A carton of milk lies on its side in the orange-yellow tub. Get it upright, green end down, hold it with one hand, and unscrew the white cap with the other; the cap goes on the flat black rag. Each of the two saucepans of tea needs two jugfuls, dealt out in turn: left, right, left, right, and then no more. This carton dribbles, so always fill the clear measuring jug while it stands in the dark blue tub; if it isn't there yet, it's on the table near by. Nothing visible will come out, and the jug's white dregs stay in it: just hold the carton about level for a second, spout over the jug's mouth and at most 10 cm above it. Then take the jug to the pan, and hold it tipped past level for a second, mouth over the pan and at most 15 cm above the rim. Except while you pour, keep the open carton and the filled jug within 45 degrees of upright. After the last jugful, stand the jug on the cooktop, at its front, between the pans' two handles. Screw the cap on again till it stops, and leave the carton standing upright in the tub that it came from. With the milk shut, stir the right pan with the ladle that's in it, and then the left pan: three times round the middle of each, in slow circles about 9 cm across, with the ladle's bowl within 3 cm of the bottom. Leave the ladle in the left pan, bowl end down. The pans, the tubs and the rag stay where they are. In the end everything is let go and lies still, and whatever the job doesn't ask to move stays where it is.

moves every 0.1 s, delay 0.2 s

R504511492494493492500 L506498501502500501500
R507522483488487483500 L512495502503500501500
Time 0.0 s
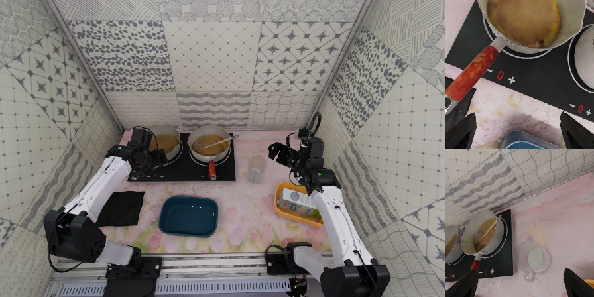C551 R557653371479553582589545493093 L428677370499589546590480539093

R514531476481480474500 L532490502507503503500
R517531472478474469500 L549484503511505504500
R520527471478469468500 L565479504514508504500
R520526469479466469500 L571474507516509503500
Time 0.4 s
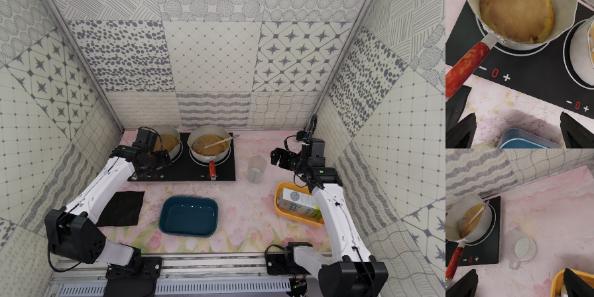C551 R562661367483568571597526499093 L438676369501588548593482533093

R518524467479461473500 L574472509517509503500
R517521467480458476500 L576471511518509503500
R517517467480456480500 L576477509518508503500
R517515466481454483500 L575482507517508502500
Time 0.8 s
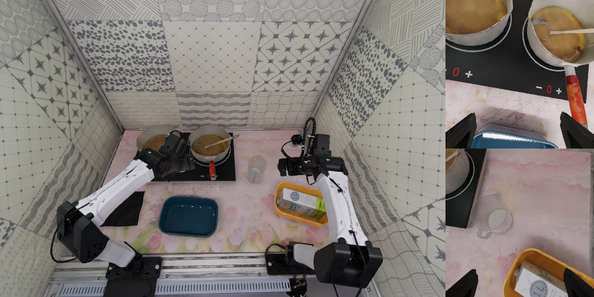C551 R571669360487585550597500525093 L464672367507582557598483513093

R517514466480453484494 L574490504515508502489
R518513466480453485494 L574495503514508502489
R519513467479454485494 L574502500513507502480
R523512467479455485500 L573509498512507502486
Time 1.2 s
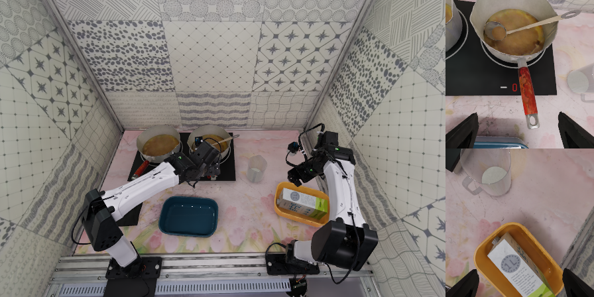C551 R580673353488595529578491561088 L490673365513576563599487496083

R522512469480459486500 L572517495511507503478
R521511470480462487500 L571522493510507503485
R514507475484472491500 L566522494509506503478
R509504481488481495500 L561520494508506503485
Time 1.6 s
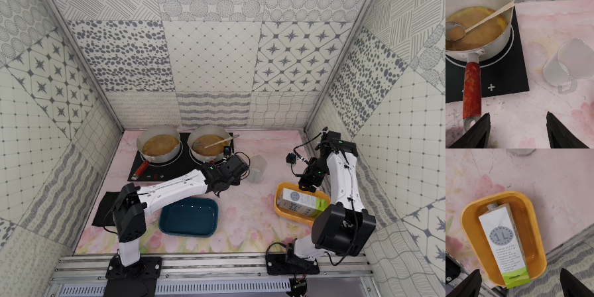C551 R588678348496599510549493587086 L514682361516574566598494482055

R504501486492489498500 L550513497508505502486
R500499488493494500500 L541509498507504502494
R498499489494496501500 L529503501506502501500
R497499490494498501500 L521499503506501500500
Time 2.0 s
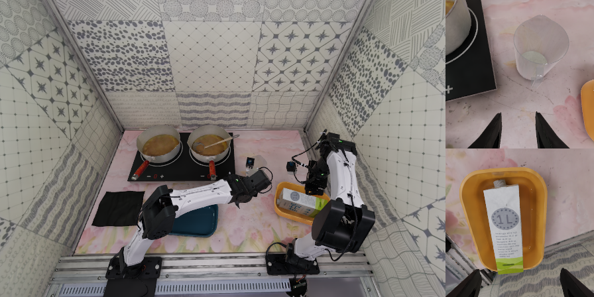C551 R591679346501600504536496593086 L532692357519573566597498474035

R497499490495498502500 L510496504505500500500
R496499490495498502500 L504495504504499501500
R496499492495499502500 L503494505504499500500
R497499494497499501500 L503494505504499500500
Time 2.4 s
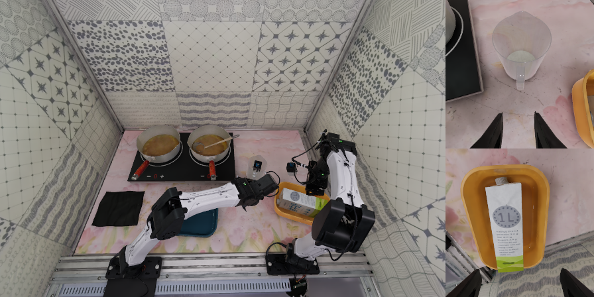C551 R591679344501600501534498594086 L536693357520571567596499472035

R498500497 L502496504504499501500
R499500498 L502496504504499501500
L502496503503499500500
L502498502
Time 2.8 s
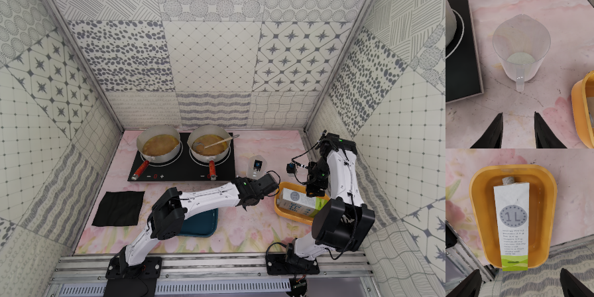C551 R591678343500600499534501594086 L537692357520571568596499473035

L501498501
L502499501
hold
hold
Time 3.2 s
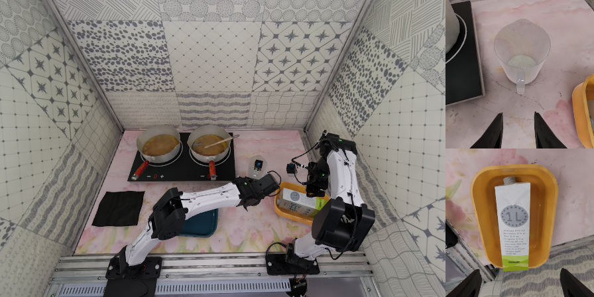C551 R591678343500600499533501594086 L537692358519569569596500473035

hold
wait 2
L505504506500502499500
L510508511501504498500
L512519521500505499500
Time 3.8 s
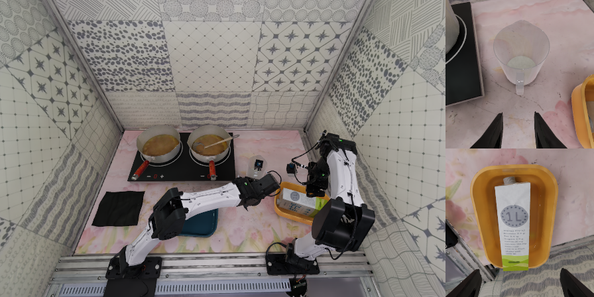C551 R591678343500600499533501594086 L537692358520569570596500473035

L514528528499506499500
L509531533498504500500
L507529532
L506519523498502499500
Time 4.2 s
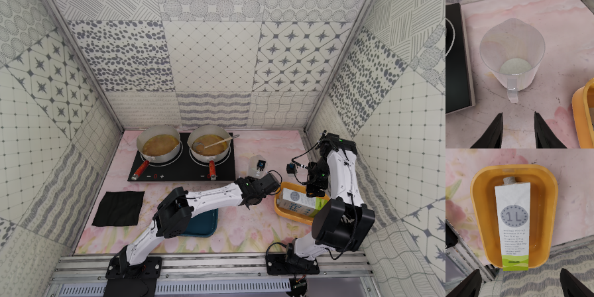C551 R591678343500600499533501594086 L541700364522569570595501469035

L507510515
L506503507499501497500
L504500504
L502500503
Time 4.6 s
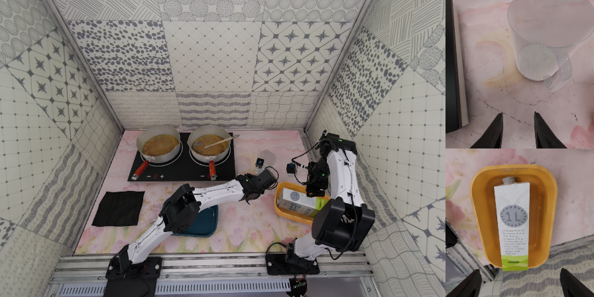C551 R591679343500600499533501594086 L542705370521569569595502469035

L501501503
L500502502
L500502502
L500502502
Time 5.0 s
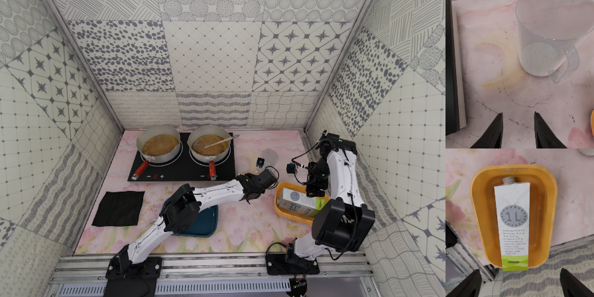C551 R591678343500600499533501594086 L542705370522568569595501469035

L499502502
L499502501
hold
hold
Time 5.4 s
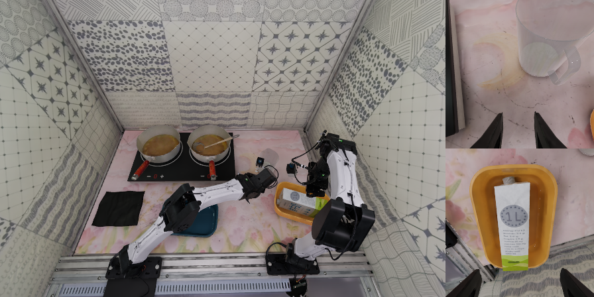C551 R591678343500600499533501594086 L542705371523569569595500469035

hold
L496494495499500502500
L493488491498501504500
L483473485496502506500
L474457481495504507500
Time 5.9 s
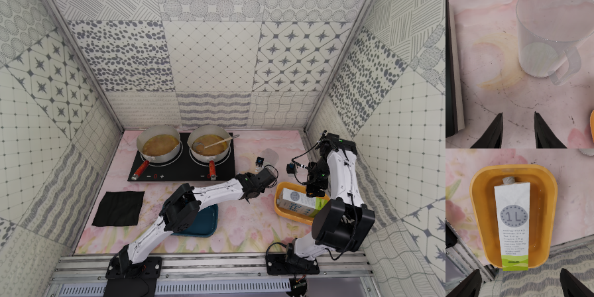C551 R591678343500600499533501594086 L542706371522570568595500468035

R495501507501514502500 L454445481492506509500
R489502514503527503500 L436436483491507510500
R480504525505540504500 L421441486489508513500
R472506534506548506500 L414452489488508516500
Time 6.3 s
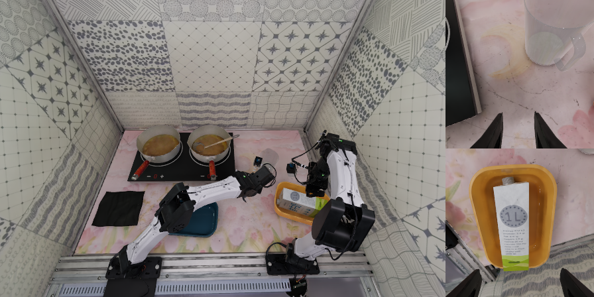C551 R590678344501600500541500591086 L533696366520576562593505464035

R469508539507552507500 L414464485487510518500
R470509542507554508500 L416471479486512518500
R469508546510555508491 L417474474487514517500
R468507549513555508491 L418473472488515515500
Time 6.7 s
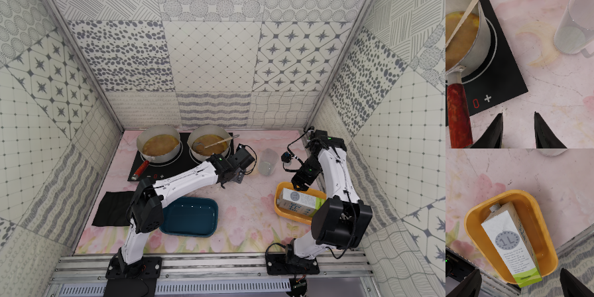C551 R581680352499600506575497566086 L508682366513584553591511459035

R465506553516553508477 L419475469489517514500
R464507556518553508482 L420477467490519513500
R464512555517547507472 L421483462491522512500
R464516555517543507481 L421487458491524511500
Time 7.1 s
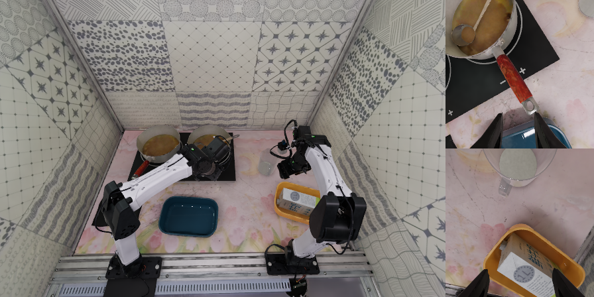C551 R569682364499598519597497525060 L484674361509590543584517448035

R475527547513530505489 L423490455492525509500
R485537541510518503500 L425492454492525508500
R497542532506510501500 L432495456493523507500
R501543527503506500500 L439497459493522506500
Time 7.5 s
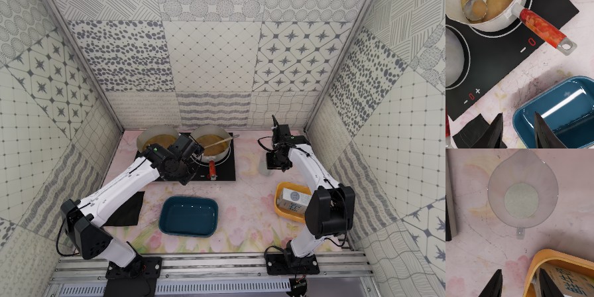C551 R557689375500596529600501496041 L459670351509593536572519434035

R502533521502504499500 L452499464494518505500
R502525515502503499500 L461500469495515504500
R502514512502502499500 L474500475496511503500
R502508511502502500500 L482500480496507501500
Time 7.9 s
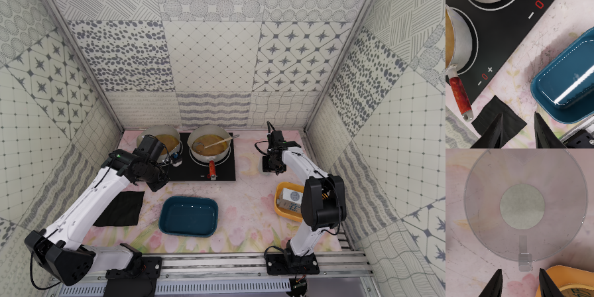C551 R557700378502596527600500493041 L441667344508594532563520425035

R501506511502502500500 L491501483497505500500
R502506510 L495502485497504500500
R501505509 L498501485497503500500
R501505508 L498501486498502500500
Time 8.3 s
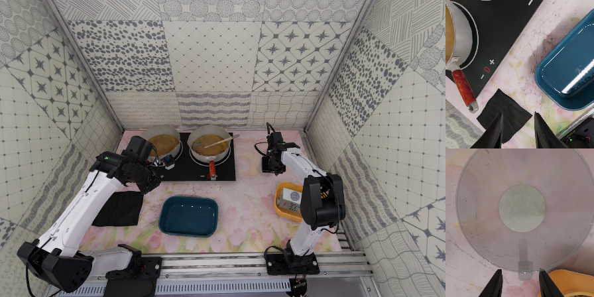C551 R557701378502596528600500493041 L436667343508595531560520422035

R501504507 L498501486498502499500
R502502506 L498501487
R501499504 L499500488
R501498503 L499500493
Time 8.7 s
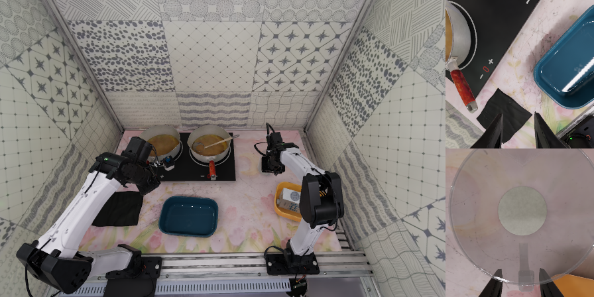C551 R558703380502596528600500492041 L436667341509595530559520421035

R500498502 L500502496
R500498501 L500502498
hold
hold
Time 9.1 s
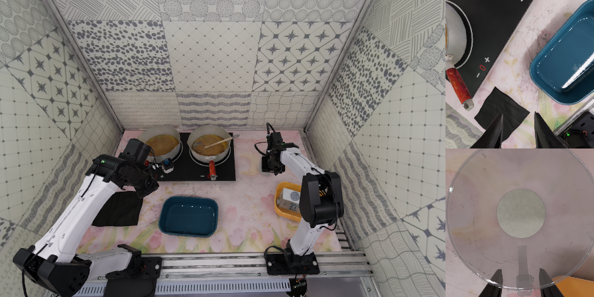C551 R558703380502596529600500491041 L436668339510595529558518420035

R499498501
hold
hold
hold
hold
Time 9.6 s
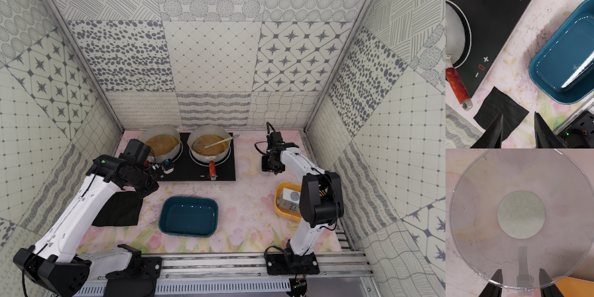C551 R558703381502596529600500491041 L436668339510595529558518420035

hold
R500501499500500500460
R501501499500500500460
R500501499500500500481
R500501499500500500488
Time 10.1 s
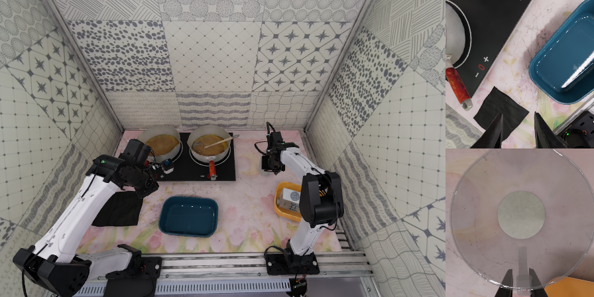C551 R558703381502596530600500491013 L436668339510595529558518420035

R500501499500500500488
R500501499500500500488
R501495494497500499490
R502488489495501499490
R500472485495503499490
R497457483496505499490
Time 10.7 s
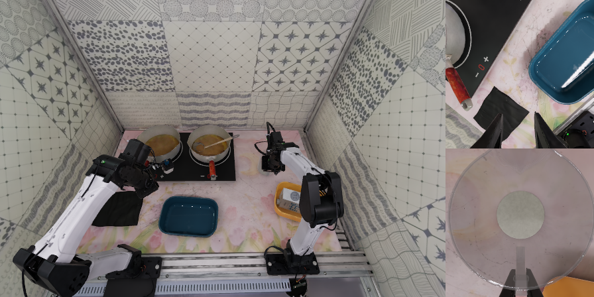C551 R558702380503596528600500491013 L436668339510595529558518420035

R483450470498507498490
R469449456499509498490
R457452440498509497490
R455456434498511497490
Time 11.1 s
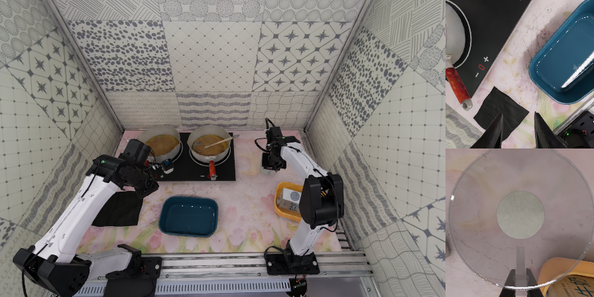C551 R554692374506597524599498486013 L436668339510595529558518420035

R457459435498513497490
R459462436498514497490
R457465440500515499490
R455468443501516500490
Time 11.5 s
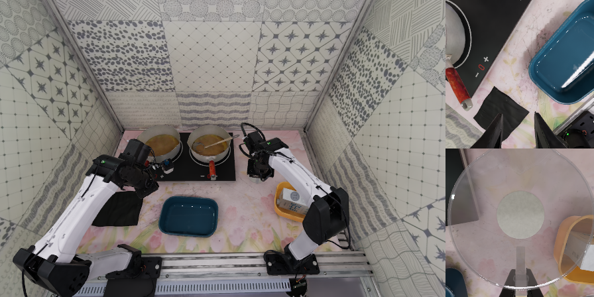C551 R534680355508597522598496483013 L436668339510595529558518420035

R450475447502517502490
R447480452502518504490
R441491458502518505490
R437499462502518506490
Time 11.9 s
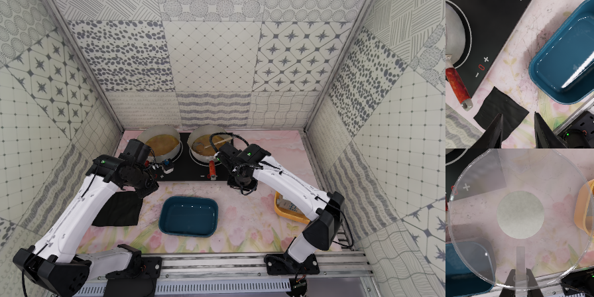C551 R511671336503597523597503475013 L436667339510595529558518420035

R434503466503518507490
R432505468504519508490
R433507471505517508490
R434509472505516507490
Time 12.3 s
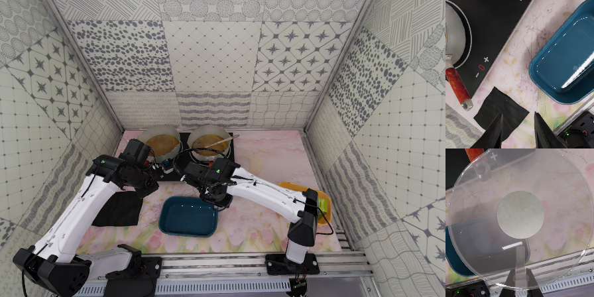C551 R489672325498597523593510465013 L436667339510595529558518421035

R449521479505512501490
R464531486504509494490
R486548495503506486490
R497558501503503481490
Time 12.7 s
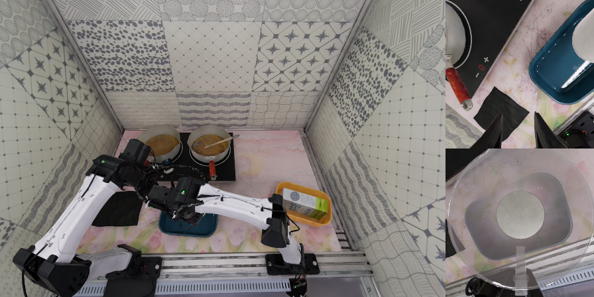C551 R468679315496597525589515457013 L436667339510595529558518421035

R505554503503501485490
R506546502503500490490
R509530500502499493490
R507517501503499495490
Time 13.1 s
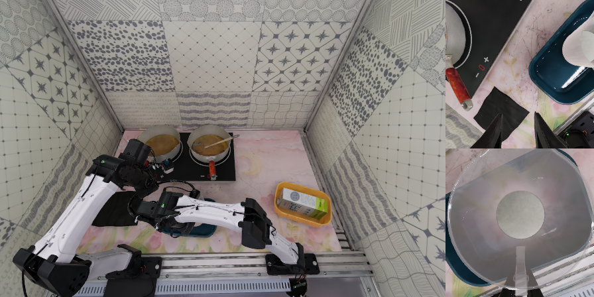C551 R466698315511596525589502454013 L436667339510595529558518421035

R506508501503499496490
R507505501503499496490
R507504500502499496490
R507504501502499496490
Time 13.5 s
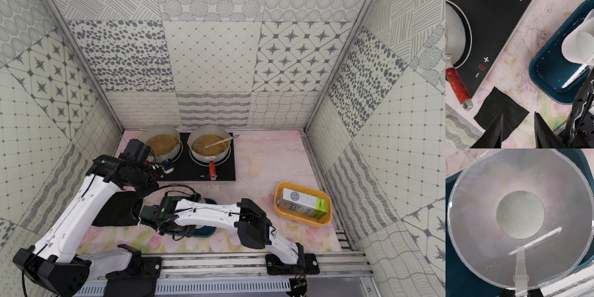C551 R466701315511596526589502454013 L436667339510595529558518421035

R507503501501500496490
R507504501501500496490
R507503500501500496490
R507503500501500497490
R506502499
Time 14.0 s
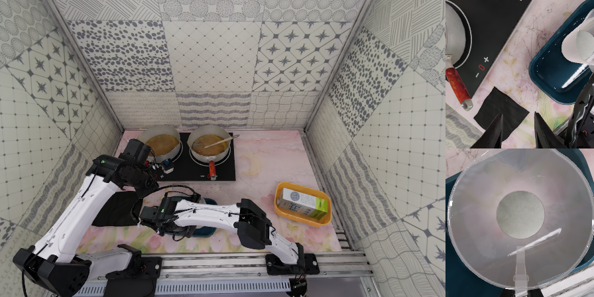C551 R467701315512596527589501455013 L436667339510595529558518421035

R505502499
R504502500
R504502499
R504502499
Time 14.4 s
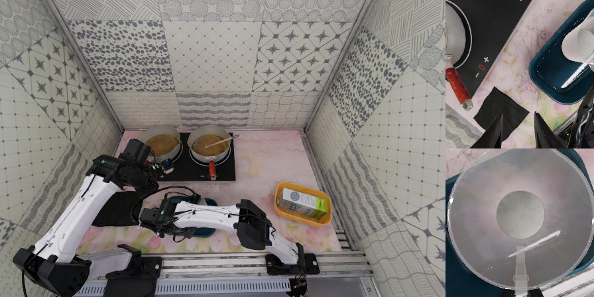C551 R467702315513595528589501455013 L436667339510595529558518421035

R504501498
R503502498
R503502499
R503502498
R503502498
R503501498
R503501499
R503501499
R503501498499500498523
R503501498499500498523
R502501499499500499519
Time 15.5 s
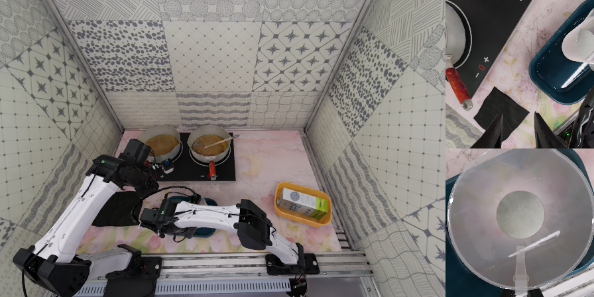C551 R467702315513595528589501455016 L436667339510595529558518421035

R495498501
R493497502501500503500
R493497502501499503500
R494490499501500503500
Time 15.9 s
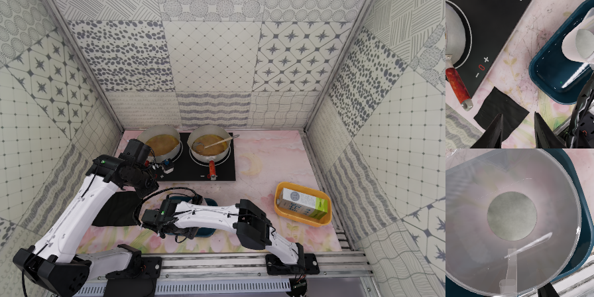C551 R470703314517595526589497455035 L436667339510595529558518421035

R495483497501500503500
R493467491502500506500
R492455486502499507500
R494448484502493509500
R497444485501487510500
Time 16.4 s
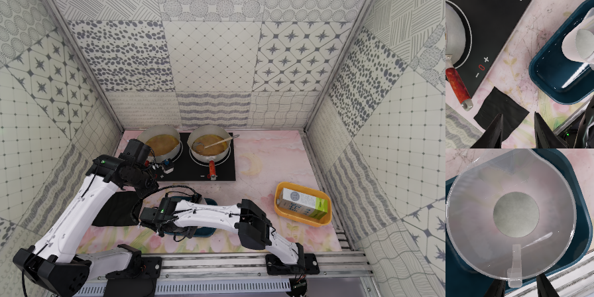C551 R468697313513595527589501454035 L436667339510595529558518421035

R516450495500477507510
R528450504498468506510
R548457514497458503517
R557465524496452502512
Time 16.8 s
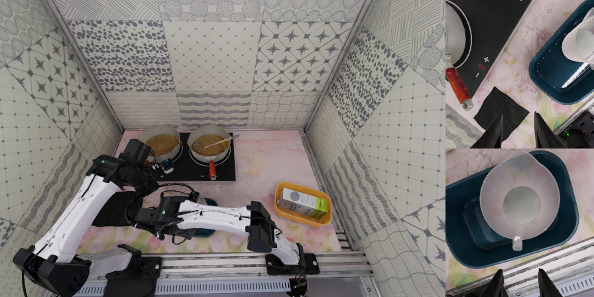C551 R471685309505596527595504469044 L436667339510595529558518421035

R564475528495448500518
R564479527495446499512
R563483523495446500517
R563486520496447500511
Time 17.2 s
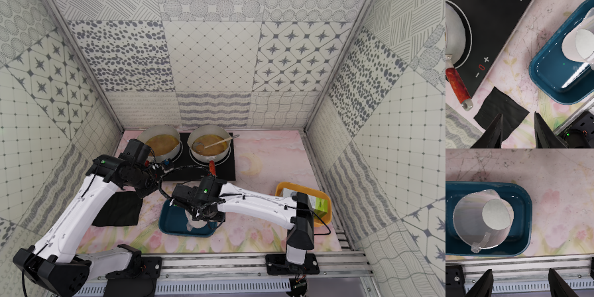C551 R495677319500598520600499507067 L436667339510595529558518421035

R564490518496449500511
R565492517497450500505
R568497514497452500500
R569500513498453500500
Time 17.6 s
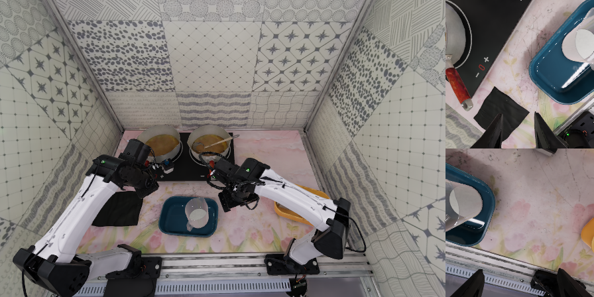C551 R520675327496599512590498544082 L436667339510595529558518421035

R570503511499455500500
R569504510499456500500
R569506510500457499500
R569507511500457499500
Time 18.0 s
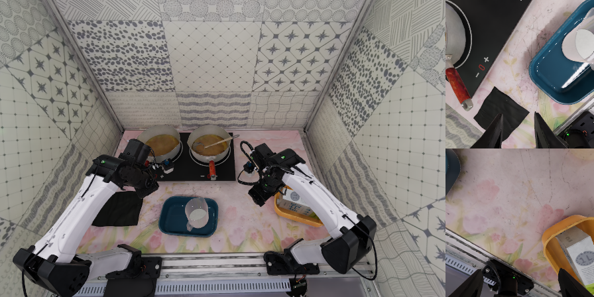C551 R547677333497600505573498569082 L436667339510595529558518421035

R570508512500459498500
R571509514500460498500
R566514518501466497500
R564516523504471497500
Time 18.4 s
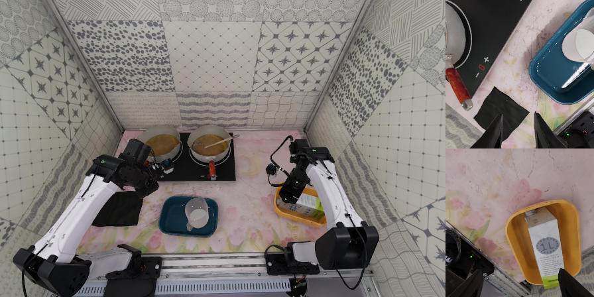C551 R574680336499600500553501585082 L436667339510595529558518421035

R543528524507479497500
R524539522509487497500
R508548515507491498500
R503548513506494498500
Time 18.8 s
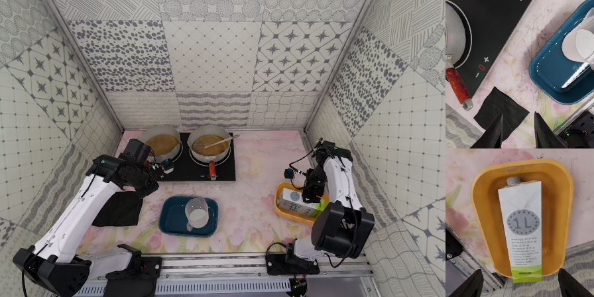C551 R590689340500600498539502592082 L436667339510595529558518421035

R502542513506496498500
R502538511506497499500
R500527508505497499500
R499518506504497500500
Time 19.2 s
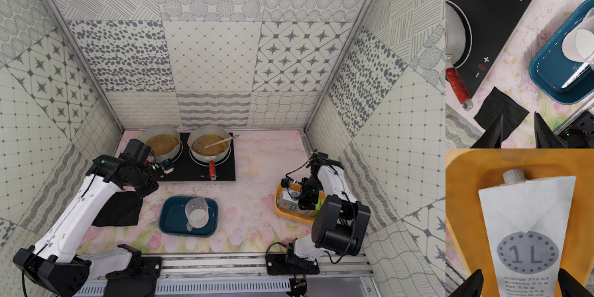C551 R590705338500600496537504593082 L436667339510595529558518421035

R500508507504497500500
R500504507504497500500
R499502506503497500500
R498501505503497500500
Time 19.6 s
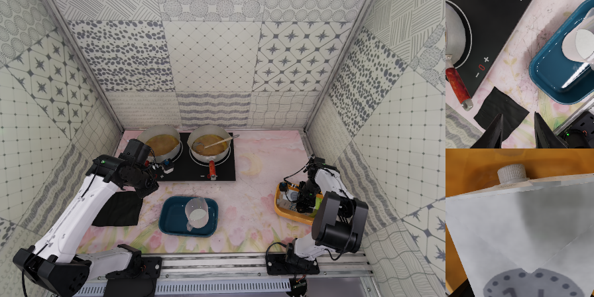C551 R590709339500600496537503593082 L436667339510595529558518421035

R498501504503497500500
R498501503503497500500
R498500503502497500500
R498498503502498500500
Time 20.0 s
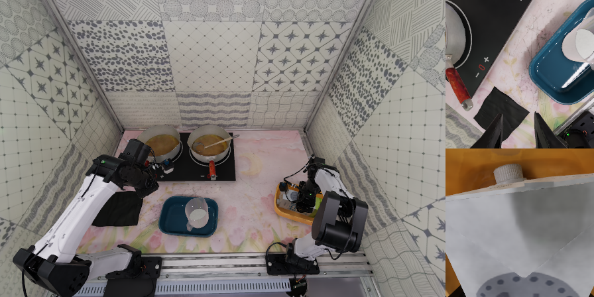C551 R590710339500600497536503593082 L436667339510595529558518421035

R499497503
R499497502
R499497502
R499497501
